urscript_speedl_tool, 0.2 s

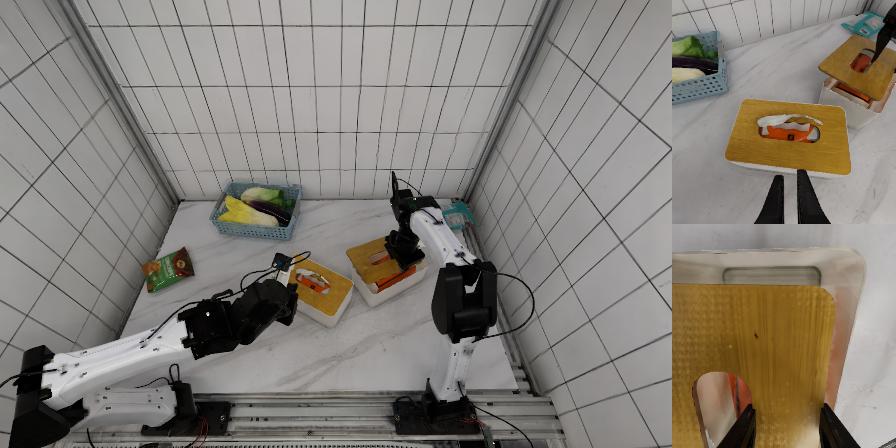R 181 760 501, -3 100 5, 47 6 -88, 44. L -111 657 364, 33 55 77, 92 1 -40, 5. Camera 885, 0 76 65, 100 0 0

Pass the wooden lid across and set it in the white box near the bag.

speedl(in_tool([0.001, -0.001, 0.003, 0.02, -0.02, 0.01]), a=5) # right
rq_move(255) # right
speedl(in_tool([0.000, 0.000, 0.000, 0.00, 0.00, 0.00]), a=5) # left
rq_move(244) # left
